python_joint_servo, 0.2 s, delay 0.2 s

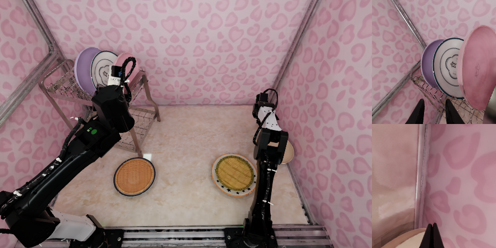R joints -13 147 132 -52 40 -32, 532 -544 63, 13 -69 -71, 12 -70 70, 0. L joints -39 80 90 -10 -71 30, 363 218 477, 84 53 -2, 46 -74 -49, 29. Camera -130 -52 873, 64 0 -77, -1 -100 -1
right.servo_j([-0.232, 2.569, 2.310, -0.912, 0.698, -0.558])
right.gripper.move(0.000)
left.servo_j([-0.687, 1.396, 1.580, -0.171, -1.247, 0.525])
left.gripper.move(0.029)

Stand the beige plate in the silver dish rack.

right.servo_j([-0.232, 2.518, 2.087, -0.725, 0.703, -0.557])
left.gripper.move(0.030)
